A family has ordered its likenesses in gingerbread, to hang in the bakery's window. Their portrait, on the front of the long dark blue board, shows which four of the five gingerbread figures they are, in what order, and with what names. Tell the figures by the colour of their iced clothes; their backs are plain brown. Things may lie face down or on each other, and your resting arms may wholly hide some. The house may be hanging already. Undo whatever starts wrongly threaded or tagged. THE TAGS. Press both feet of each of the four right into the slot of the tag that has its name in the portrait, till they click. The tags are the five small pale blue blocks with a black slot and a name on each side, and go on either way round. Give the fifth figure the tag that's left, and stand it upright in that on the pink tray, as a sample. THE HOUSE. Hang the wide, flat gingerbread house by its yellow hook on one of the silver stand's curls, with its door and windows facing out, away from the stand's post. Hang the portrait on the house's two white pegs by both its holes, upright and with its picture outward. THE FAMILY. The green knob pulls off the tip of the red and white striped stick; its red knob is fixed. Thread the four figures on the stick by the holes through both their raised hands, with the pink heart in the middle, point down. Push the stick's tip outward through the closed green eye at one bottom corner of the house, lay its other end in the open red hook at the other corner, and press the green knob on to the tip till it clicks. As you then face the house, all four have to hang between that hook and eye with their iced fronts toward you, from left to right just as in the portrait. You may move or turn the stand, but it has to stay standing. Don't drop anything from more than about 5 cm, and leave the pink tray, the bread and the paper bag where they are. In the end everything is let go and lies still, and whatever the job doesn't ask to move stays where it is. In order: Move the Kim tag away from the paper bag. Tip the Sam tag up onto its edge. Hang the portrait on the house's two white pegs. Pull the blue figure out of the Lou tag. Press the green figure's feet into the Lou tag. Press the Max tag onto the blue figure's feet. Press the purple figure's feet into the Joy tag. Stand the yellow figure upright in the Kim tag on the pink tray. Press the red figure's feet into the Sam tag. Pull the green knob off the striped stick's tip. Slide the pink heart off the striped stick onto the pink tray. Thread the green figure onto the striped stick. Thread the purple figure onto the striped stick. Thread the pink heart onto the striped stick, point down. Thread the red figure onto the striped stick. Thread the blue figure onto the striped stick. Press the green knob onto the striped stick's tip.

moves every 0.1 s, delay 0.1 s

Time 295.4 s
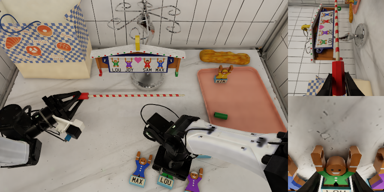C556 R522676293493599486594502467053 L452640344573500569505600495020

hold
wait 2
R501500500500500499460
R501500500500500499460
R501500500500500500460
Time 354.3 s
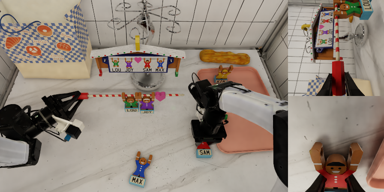C556 R553676319498599485600502503036 L452640344572500569505600495020

R500500500500500500465
R500495500
R500491500
R500481501501500500490
R500472502503500500490
R499468507511500500490
R498467512518500500490
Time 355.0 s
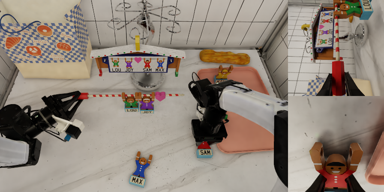C556 R553674319498599485600502503036 L452640344572500569505600495020

R498470514524500499490
R499477517527499498490
R498481520530499498490
R497481526532499498490
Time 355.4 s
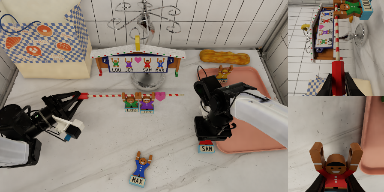C556 R553667320498600504600502503036 L452640344572500569505600495020

R496478529534500499490
R495476532535500499490
R495474533536501499490
R495472534536501499490
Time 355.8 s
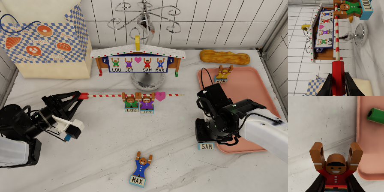C556 R553664324499595532600499505036 L452640344572500569505600495020

R495470535537501500490
R495468535538501500490
R495466535538501501490
R494463535539501501490
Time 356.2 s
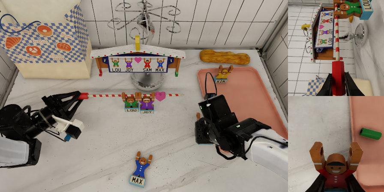C556 R553662328500585553600497505036 L452640344572500569505600495020

R493460536540501501490
R493457535540501501490
R493454535541501501490
R493451534541501502490
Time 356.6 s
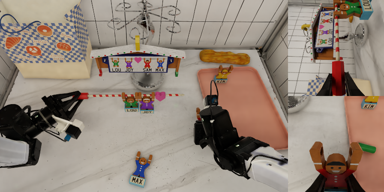C556 R552660333500567574600495505036 L452640344572500569505600495020

R487453529536501502490
R483457525529501503490
R482462520523501503490
R486467515518502503490
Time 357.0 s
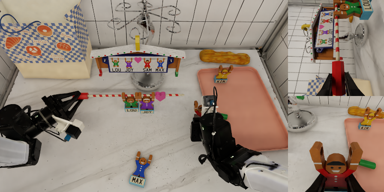C556 R549655338499548588600493505035 L452640344572500569505600495020

R489472511514502503490
R489476508511502502490
R489478508510502502490
R488479508509502503490
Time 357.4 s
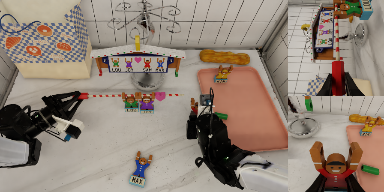C556 R546653339498543590600492505035 L452640344572500569505600495020

R490477509509502503490
R492475510509503504490
R493474510510503504490
R494476509509502504490
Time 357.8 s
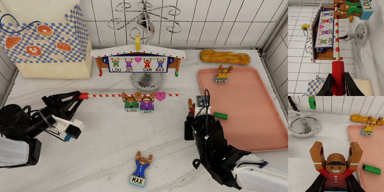C556 R544653339499542591599491505035 L452640344572500569505600495020

R494478509509502504490
R494477509509502505490
R495479508508502504490
R496485505505501503490
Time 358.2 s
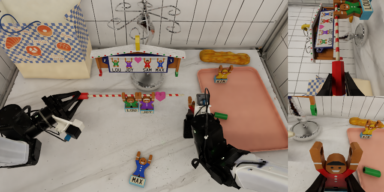C556 R543649341499538593600493504035 L452640344572500569505600495020

R499492503503501502490
R500497500
hold
hold
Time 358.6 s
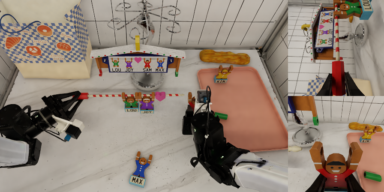C556 R543647342500535594600495502035 L452640344572500569505600495020

hold
R497500500
R494500500
R492499501
R492499502
R496503502
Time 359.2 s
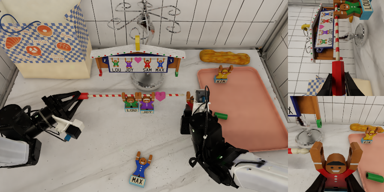C556 R540645342498533594600496503035 L452640344572500569505600495020

R499506500497500498490
R501508499497500498490
R501508499497500498490
R501507499497500498490
R501507499497500498490
R501507499497500498490
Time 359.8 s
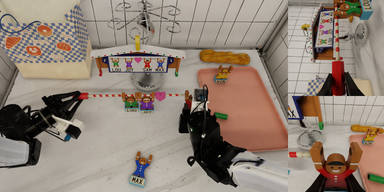C556 R540645342499534594600496503035 L452640344572500569505600495020

R501505500
R500503500
hold
hold
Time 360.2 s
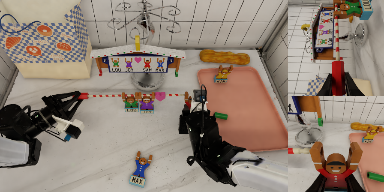C556 R540647342499536593600495503035 L452640344572500569505600495020

hold
R499500501
R498500501
R495501501
R492501501
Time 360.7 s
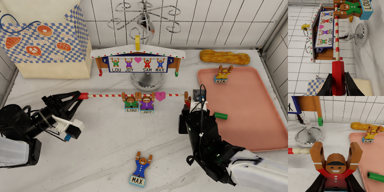C556 R540647342499536593600495503035 L452640344572500569505600495020

R487500500
R485500500
R481501499
R482501499
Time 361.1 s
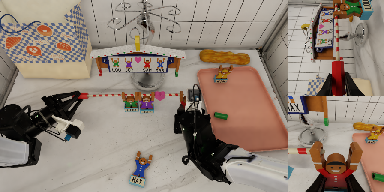C556 R535647342498536593600495504035 L452640344572500569505600495020

R482500499
R482500499
R479501499
R476502499
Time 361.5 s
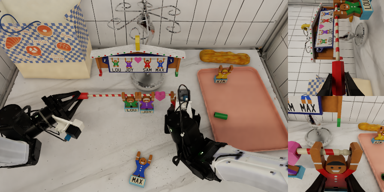C556 R527647342497536593600495505035 L452640344572500569505600495020

R484502499
R487502499
R489502499
R485502499
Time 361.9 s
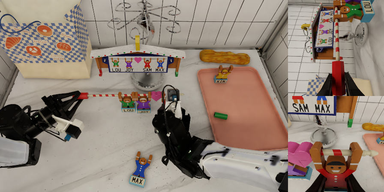C556 R521647343498535594600496504035 L452640344572500569505600495020

R485502498
R489502498
R493502498
R494502498
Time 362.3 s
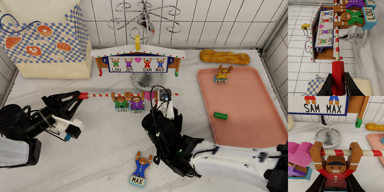C556 R516647343498535594600496504035 L452640344572500569505600495020

R493502498
R492502498
R493502499
R496502499
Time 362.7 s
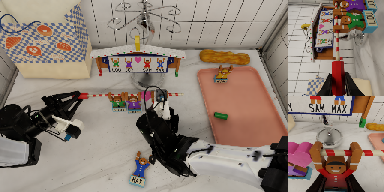C556 R513648343498535594600496503035 L452640344572500569505600495020

R499502499
R500502498
R501502498
R501502499
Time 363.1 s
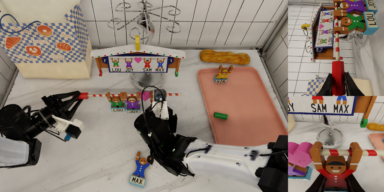C556 R513648342499535594600495503035 L452640344572500569505600495020

R501502499
hold
hold
R501501499500500500514
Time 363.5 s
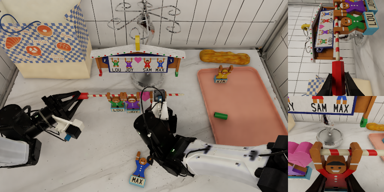C556 R513648342499535594600495503035 L452640344572500569505600495020

R500501499500500500514
R500501499500500500513
hold
hold
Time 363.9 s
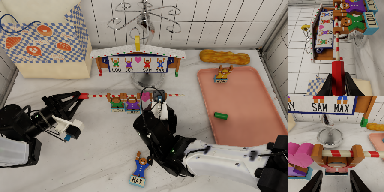C556 R512648342499535594600495503048 L452640344573500569505600495020

hold
R501498496
R501494491
R501487483
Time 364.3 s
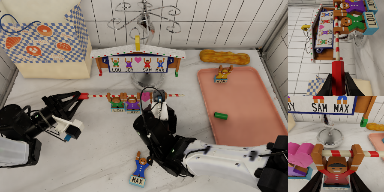C556 R512648342499535594600495503048 L452640344573500569505600495020

R502480476
R503479473495502502500
R503486474491503503500
R502499476483505502500
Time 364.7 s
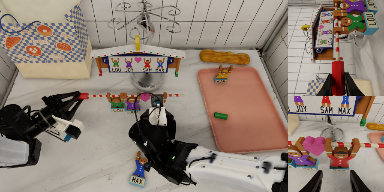C556 R511644335498537593600495504048 L452640344573500569505600495020

R501507476478505503500
R500512474474505503500
R500520472471504503500
R500525469470504502500
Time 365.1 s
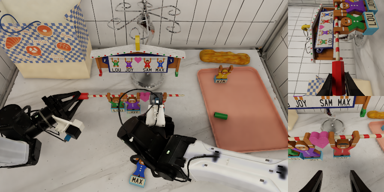C556 R509643330500552585600500500048 L452640344573500569505600495020

R500529467468504501500
R499528466468504501505
R498525466468504502505
R498523465468503503500
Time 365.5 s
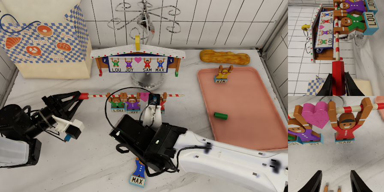C556 R506650322502575567600503494052 L452640344573500569505600495020

R499521465468504503500
R499520465468504503500
R498519465468504503500
R499519466468504503500
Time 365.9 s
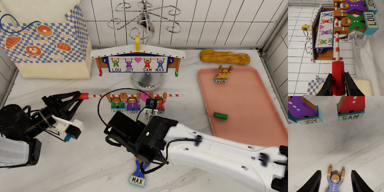C556 R503655314500590544599505491052 L452640344573500569505600495020

R499518466468505503500
R498516466468505503500
R498513467469504503500
R500509472475503502500
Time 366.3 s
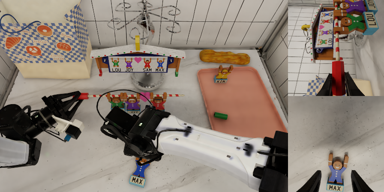C556 R501660308498597523599505486052 L452640344573500569505600495020

R501507475478503502505
R501505477481503502505
R500504480482503502500
R500503482483503501500
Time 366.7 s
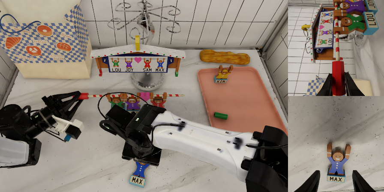C556 R500663302497600506598504483056 L452640344573500569505600495020

R501501485485502501500
R502501485486502501500
R503501484486502501500
R502501485486502500500
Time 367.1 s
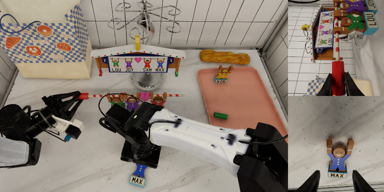C556 R499665299495600496598504481056 L452640344573500569505600495020

R503500487489502500500
R504499490491501500500
R505497492493501499500
R506497493494501499500
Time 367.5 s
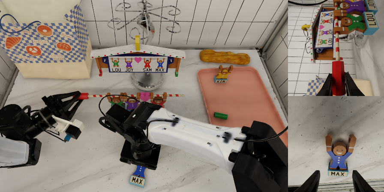C556 R499666298494599490598504480056 L452640344573500569505600495020

R506497493494501499500
R506497493495501499500
R505497495496501499500
R503498496497500499500
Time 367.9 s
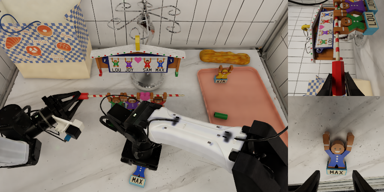C556 R500666297495599487598502479056 L452640344573500569505600495020

R501498498
hold
hold
hold
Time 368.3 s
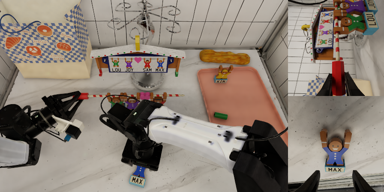C556 R500665296495599485598502478056 L452640344573500569505600495020

hold
R499510500500501500500
R499517500
R498522500500502500500
R499519499
R498517500
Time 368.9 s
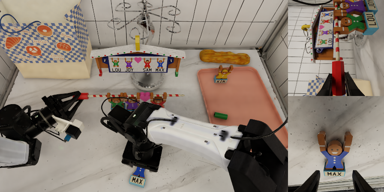C556 R500669296496599484598500478056 L452640344573500569505600495020

R497515500
R498515499
R498516498
R498515498501502501500
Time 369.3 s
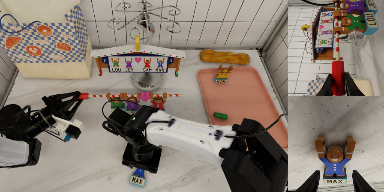C556 R500672296495599485597501477056 L452640344573500569505600495020

R498514498
R498514498
R498510499
R498508499
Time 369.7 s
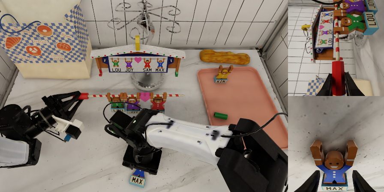C556 R500675296495599485597502476056 L452640344573500569505600495020

R499506498
R499506497
R500506497
R500504498
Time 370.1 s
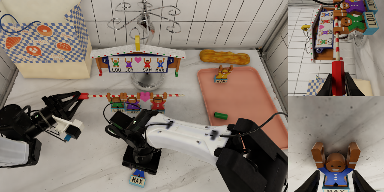C556 R500675296494599486597502476056 L452640344573500569505600495020

R500503499
hold
hold
hold
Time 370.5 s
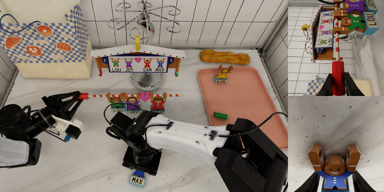C556 R500676296494599486597502475056 L452640344573500569505600495020

hold
hold
R500499499500500500460
R500499499500500500460
R500499499500500500461
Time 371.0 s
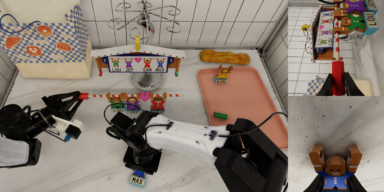C556 R500676296494599486597502475038 L452640344573500569505600495020

R500499500500500500463
R500500500500500500463
R500500500500500500463
R500495500
R500491500
R502482501501499499490
R503473502
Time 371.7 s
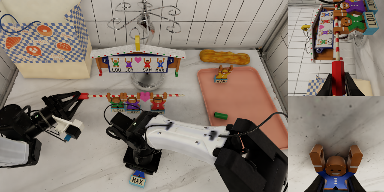C556 R500676296495599485597501475038 L452640344573500569505600495020

R510469510508498499490
R517468518515497499490
R527470526522496498490
R533474532526495497490
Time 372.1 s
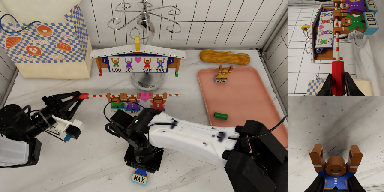C556 R503670297496600493597502477038 L452640344573500569505600495020

R535478537528495496490
R534479542530495496490
R532478545532495497490
R531477546533494497490
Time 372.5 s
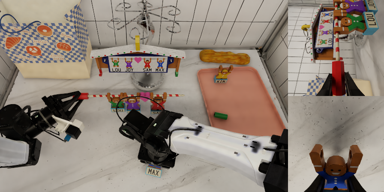C556 R513667303500599512598502481038 L452640344573500569505600495020

R530475547533494497490
R530474548534494497490
R529472549534495497490
R529471548535495497490
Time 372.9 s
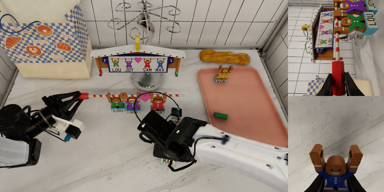C556 R524664312503593536599502488037 L452640344573500569505600495020

R528469549535495497490
R528467548535495497490
R527465549536495497490
R526463549537495498490
